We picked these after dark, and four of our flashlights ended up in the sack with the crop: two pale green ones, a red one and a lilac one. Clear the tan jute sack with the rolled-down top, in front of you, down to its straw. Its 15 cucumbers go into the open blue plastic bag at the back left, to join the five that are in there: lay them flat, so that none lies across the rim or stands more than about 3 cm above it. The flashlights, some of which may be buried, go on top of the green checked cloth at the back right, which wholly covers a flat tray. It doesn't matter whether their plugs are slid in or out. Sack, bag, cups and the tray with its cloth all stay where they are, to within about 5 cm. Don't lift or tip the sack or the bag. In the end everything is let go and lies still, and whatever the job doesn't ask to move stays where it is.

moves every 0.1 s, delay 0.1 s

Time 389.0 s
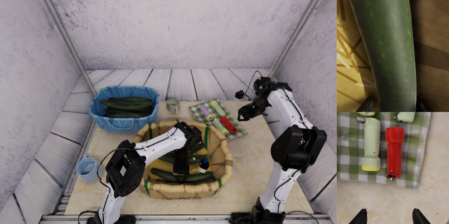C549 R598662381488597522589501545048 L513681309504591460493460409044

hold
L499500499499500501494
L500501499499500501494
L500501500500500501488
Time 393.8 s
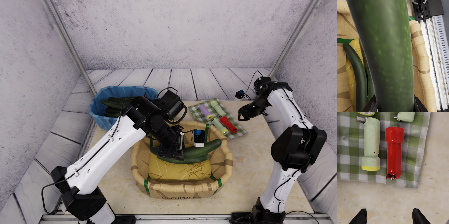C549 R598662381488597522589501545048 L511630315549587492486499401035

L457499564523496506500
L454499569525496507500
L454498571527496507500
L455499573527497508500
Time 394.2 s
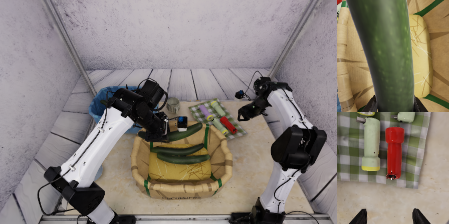C549 R598662381488597522589501545048 L497630334546588512494516401035

L456501574527497508500
L456503576528497508500
L457504578528496508500
L457504580526496509500
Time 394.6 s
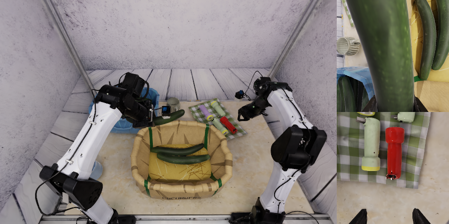C549 R598662381488597522589501545048 L482632354540586532499535406035

L458502582525496510500
L458502583524496510500
L457501582523495511500
L456497582523495510500
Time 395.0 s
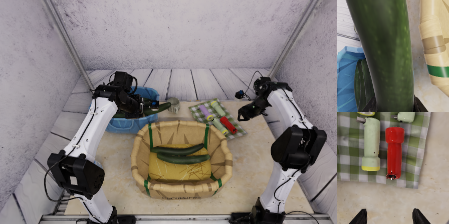C549 R598662381488597522589501545048 L468640374532584544500547412035

L455492583524495511500
L454488583525494511500
L454487583525494511500
L454489582525494511500
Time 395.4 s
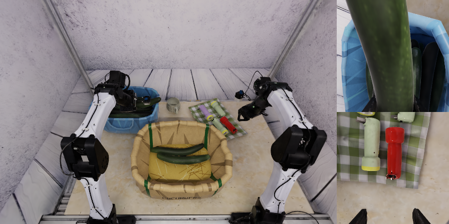C549 R598662381488597522589501545048 L455649395524581553501554416035

L454491581525493512500
L459497574522494511500
L464500568519495509500
L474499556516496507500
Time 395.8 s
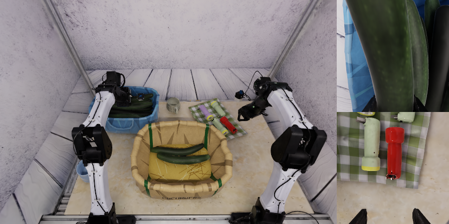C549 R598662381488597522589501545048 L442660415517578561501562421035

L482497546514497506500
L489491534513498506500
L493488528513498505500
L493493524511497505500
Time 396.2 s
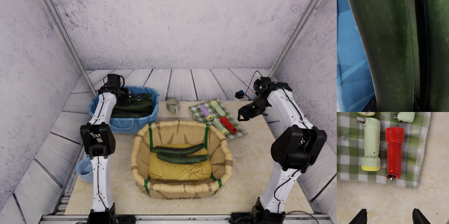C549 R598662381488597522589501545048 L438668425516576563500564423035

L493496522509497505500
L493499521508497505500
L493501521508497505500
L493501520508497505500
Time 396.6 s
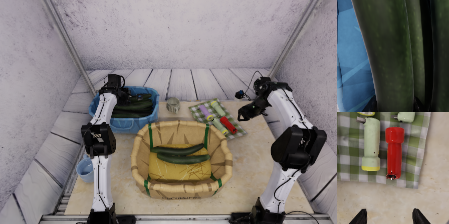C549 R598662381488597522589501545048 L438669426516575564499565424035

L493501520508497505500
L493501520508497505500
L493501520508497505500
L493501520509497505500
L493501520508497505500
L493501520508497505500
L493500520508497504500
L493500520509497504500
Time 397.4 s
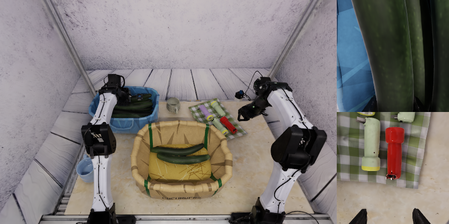C549 R598662381488597522589501545048 L438669426516575564499565424035

L493501520509497504500
L493501520509497505500
L493501520509497504500
L493501520509497505500
L500500500500500500500
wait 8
L500500501500500500514
L500500501500500500510
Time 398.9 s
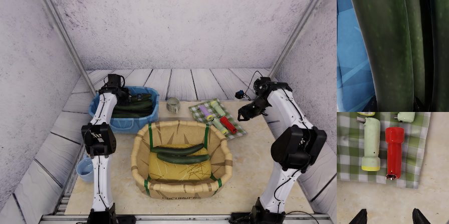C549 R598662381488597522589501545048 L438669427516575564499565424036

L500501499500500500505
L500507495496500500500
L500513489493500500500
L500515487492500500500
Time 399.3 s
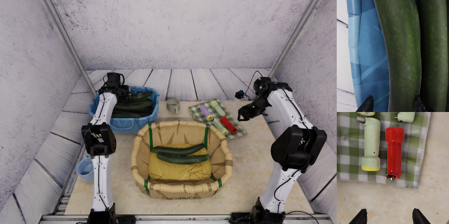C549 R598662381488597522589501545048 L438665430516570569499570429044

L500516487492500500500
L500509485492499500500
L500498485494499500500
L499483482497499500500
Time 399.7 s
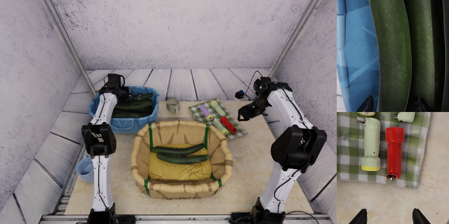C549 R598662381488597522589501545048 L438668428516573566499567426044

L499474475497499500500
L498464464496500500500
L498453459
L496444452497502499500
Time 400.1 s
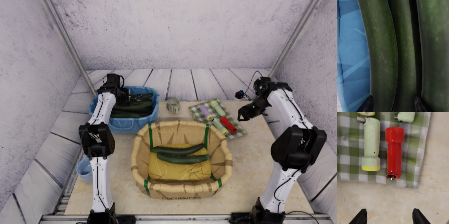C549 R598662381488597522589501545048 L439666422516577562499563422044

L496441445495504499500
L495444441493505498500
L497451437490506498500
L499457441491506498500
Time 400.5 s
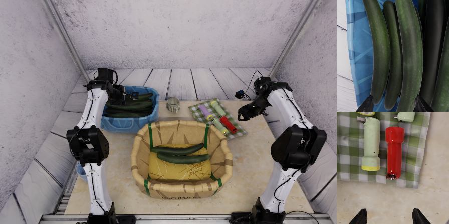C549 R598662381488597522589501545048 L437652407519580557497558419044

L501461446491506498500
L502468454493505498500
L502473463495504498500
L502481472496503499500
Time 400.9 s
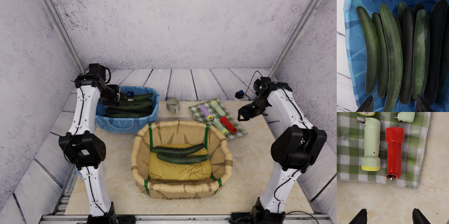C549 R598662381488597522589501545048 L437643395522584549494551414044

L501483481
L501483488
L500487491
L500488493
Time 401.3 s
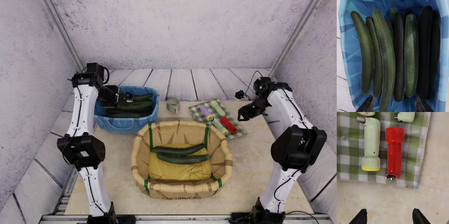C549 R598662381488597522589501545048 L437641391523586545492548413044

L500489494
L500489495
L500490496
L500491497
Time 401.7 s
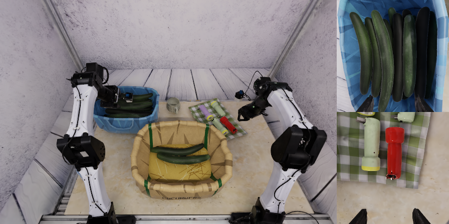C549 R598662381488597522589501545048 L437641390524586545492548412044

L500493498
L500497500
hold
L500502501
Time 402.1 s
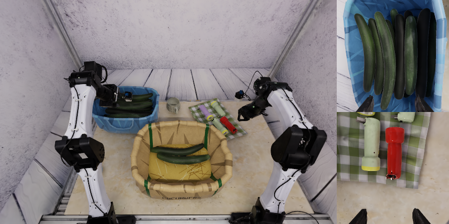C549 R598662381488597522589501545048 L437638389524585547492549413044

L500503501
L500503501
L500503501
L500503501
L500503501
L500503501
L500503501
L507503495498499500500
L514504490
L527504479495499499500
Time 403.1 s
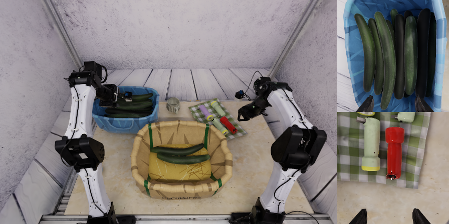C549 R598662381488597522589501545048 L437639389524586545493548413044

L538497471495499500500
L549492463495498500500
L554493456493497500500
L555498452490495500500
